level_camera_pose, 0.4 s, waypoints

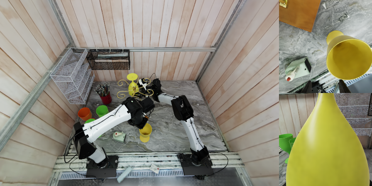R -48 684 582, -99 -5 -10, -10 4 99, 80. L -5 670 296, 7 99 10, 84 -1 -55, 36. Camera 882, 0 78 63, 100 0 0
R488671396401495490490504599080 L499668324507599510584499445036

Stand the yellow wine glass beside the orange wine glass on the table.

R487668397401493489489504599070
